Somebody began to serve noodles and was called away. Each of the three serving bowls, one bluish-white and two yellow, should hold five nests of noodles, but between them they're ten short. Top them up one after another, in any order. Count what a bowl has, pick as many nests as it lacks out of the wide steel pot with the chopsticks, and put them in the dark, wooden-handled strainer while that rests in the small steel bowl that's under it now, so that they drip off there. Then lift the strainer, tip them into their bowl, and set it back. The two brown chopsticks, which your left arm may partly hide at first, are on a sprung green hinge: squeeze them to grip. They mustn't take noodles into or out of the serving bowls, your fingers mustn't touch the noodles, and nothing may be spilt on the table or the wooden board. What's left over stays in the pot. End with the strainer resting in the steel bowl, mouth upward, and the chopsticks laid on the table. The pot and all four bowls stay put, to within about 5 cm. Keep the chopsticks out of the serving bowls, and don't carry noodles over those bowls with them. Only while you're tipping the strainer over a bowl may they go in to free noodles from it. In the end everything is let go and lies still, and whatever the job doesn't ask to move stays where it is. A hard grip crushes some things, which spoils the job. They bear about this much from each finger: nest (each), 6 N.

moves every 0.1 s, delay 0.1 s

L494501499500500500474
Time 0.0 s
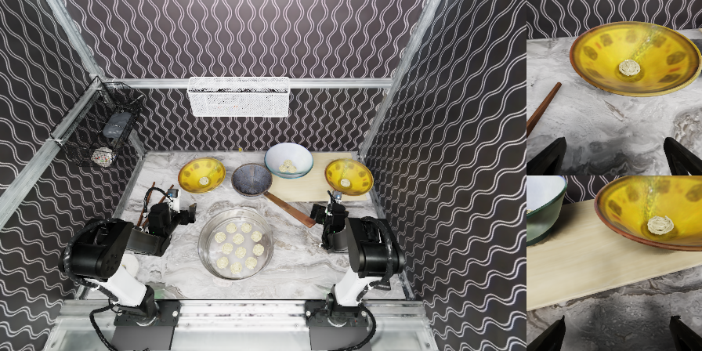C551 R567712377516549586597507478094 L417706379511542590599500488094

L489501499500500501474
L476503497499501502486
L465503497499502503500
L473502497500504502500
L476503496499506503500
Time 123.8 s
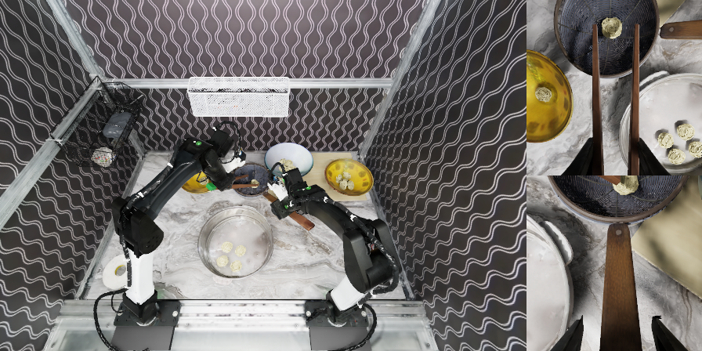C551 R515697368470588538580501560061 L464672378515595526567510426038

L484483477508526511500
L485485477507526512500
L487485477507527512500
L488483478508527511500
L491485476507528511500
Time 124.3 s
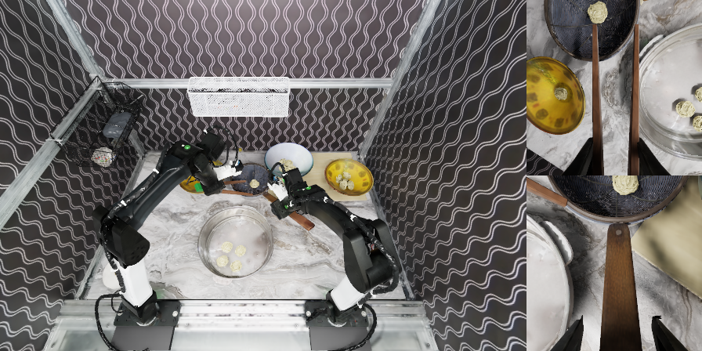C551 R515697368470588538580501560061 L457669371510595528541522412038

L492485476507528511500
L494487477506528511500
L494490478506527511500
L495492478505527511500
L496492478505527511500
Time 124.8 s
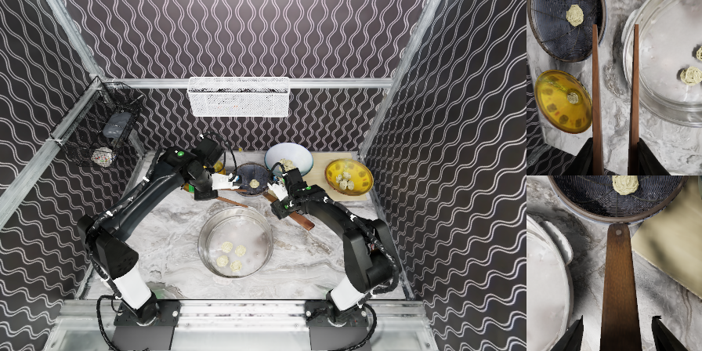C551 R515697368470588538580501560061 L455666364506595531508530405038

L498492478505528511500
L499492477505528511500
L500493476504528511500
L501493476504527511500
L502494475504527510500
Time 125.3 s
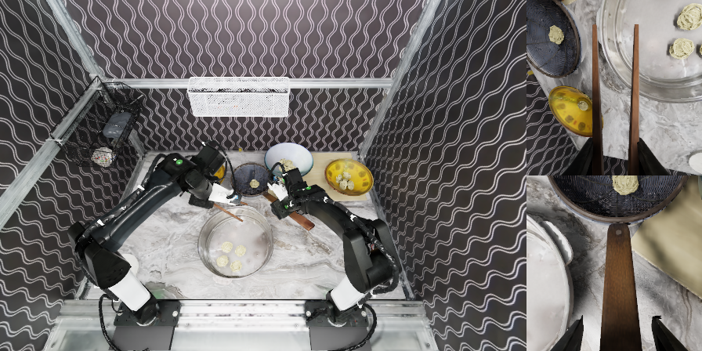C551 R515697368470588538580501560061 L455665358504594533473533409038

L502496475504527510500
L503497474503527510500
L504498474503527510500
L505501474502527510500
L505503473502527510500
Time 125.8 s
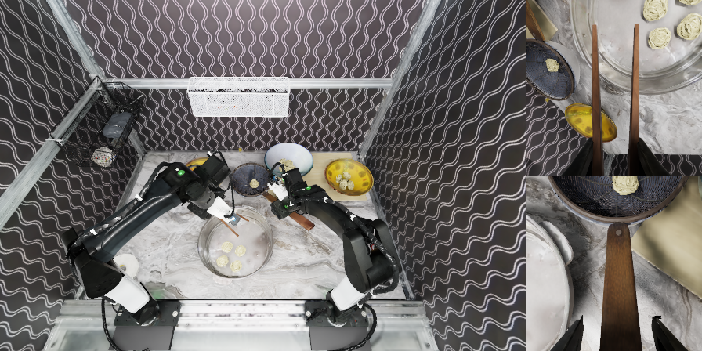C551 R515697368470588538580501560061 L458665350504594534441529424038

L506503472502527510500
L508503471502526510500
L509503471501526509500
L508504470501525509500
L506507472500522509500
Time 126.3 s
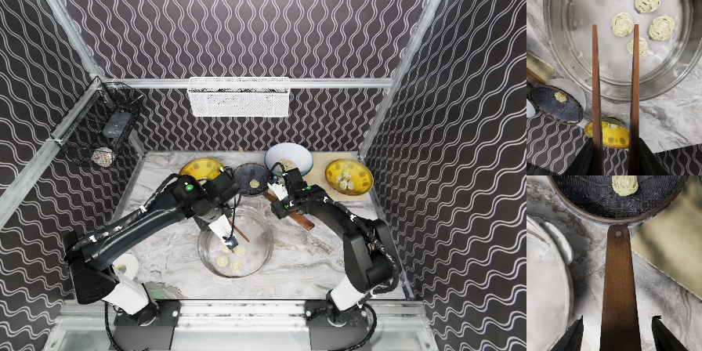C551 R515697368470588538580501560061 L463668340503594533417521448038

L505508475500519509500
L504511481499514508500
L502514486498510508500
L502518491496506508500
L502521495496504508500
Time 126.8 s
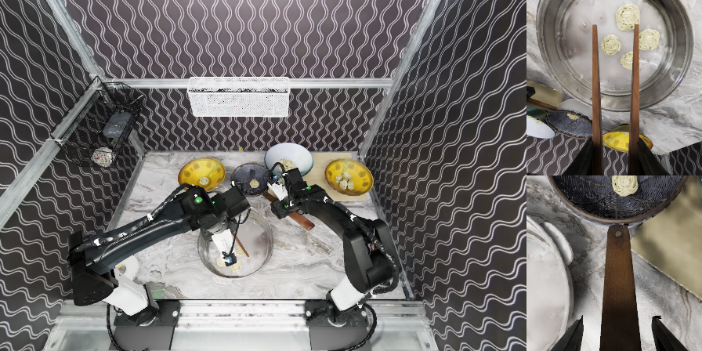C551 R515697368470588538580501560061 L467671333502595532407513466038

L501518496496503507500
L501514496497503506500
L501511496498502505500
L501510497498502504500
L501509497498502504500
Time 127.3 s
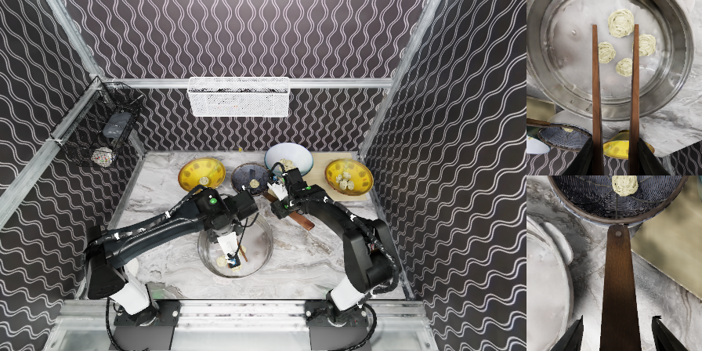C551 R515697368470588538580501560061 L469678333495596528406505467038

L501505497499502503500
L501505498499502502500
L502504498499502502500
L502503498
L501501497
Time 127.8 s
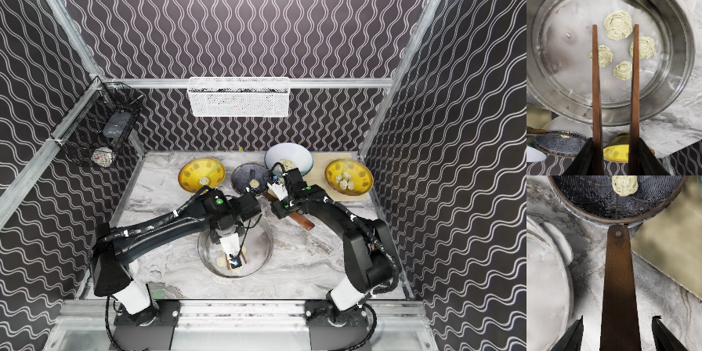C551 R515697368470588538580501560061 L469681334492596526406501467038

L501499497
L501498497
L501498497
L501498497
L501498497
L501498497
L500498498
L499498499
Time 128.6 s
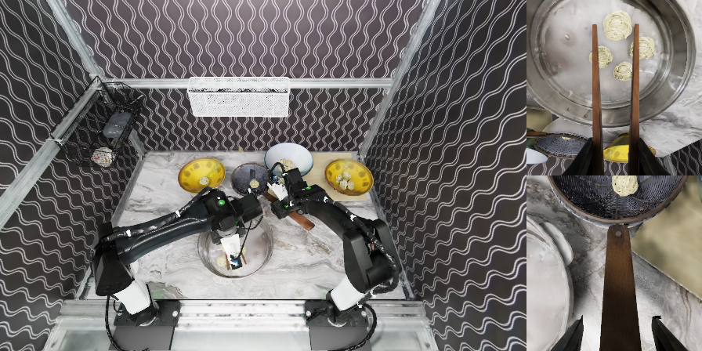C551 R515697368470588538580501560061 L470681334491596527405500468038

L499498499
L499498499
L499498499
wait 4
L499499499500499500489
L500499500500499499489
L500499500500499499493
hold
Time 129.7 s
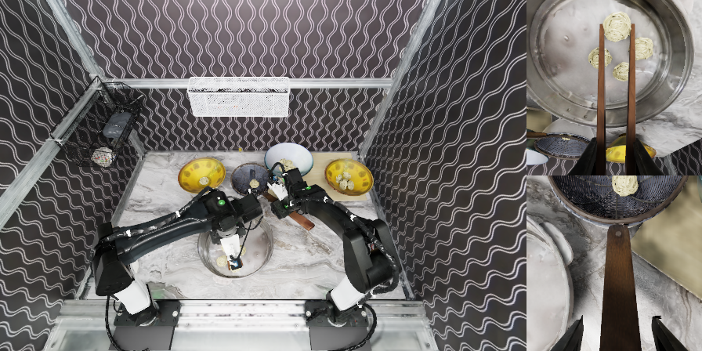C551 R515697368470588538580501560061 L470681333491596526405500469032

hold
hold
L497494499501499498506
L493489497502498496500
L486478496504494491500
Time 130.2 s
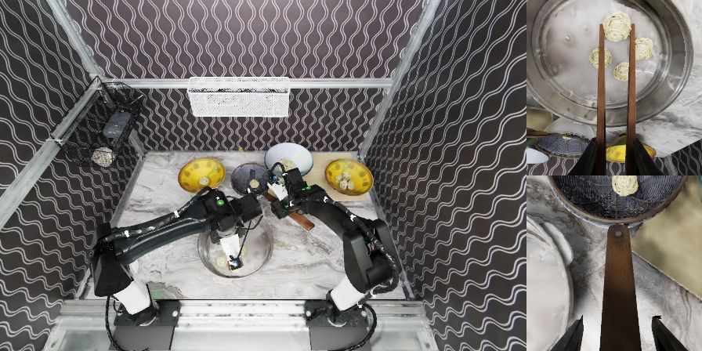C551 R515697368470588538580501560061 L470680333493596527405501469032

L479472495505490488500
L476478500503484489500
L476486508501480490500
L481497515499477493500
L485502517498475493500
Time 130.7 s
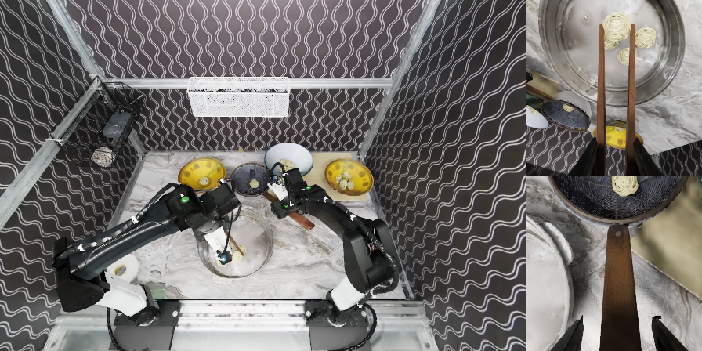C551 R515697368470588538580501560061 L462667333504594533412520456032

L488501517498474492500
L490499518498474491500
L492496518499473490500
L494495518499473489500
L495496518499473489500
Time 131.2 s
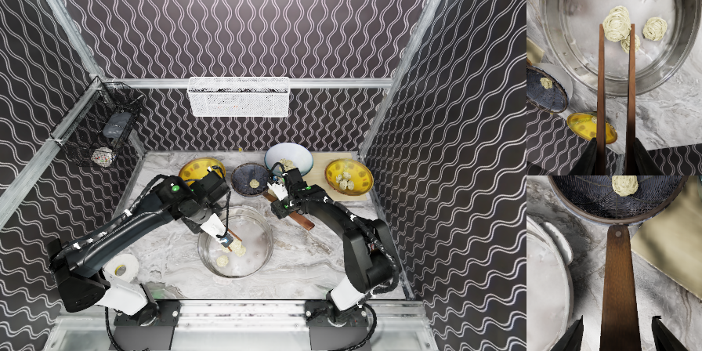C551 R515697368470588538580501560061 L456666339502594533432526431032

L496498518499473489500
L498499518498473490500
L500501519498473490500
L502503522497472490500
L503506523497472489500
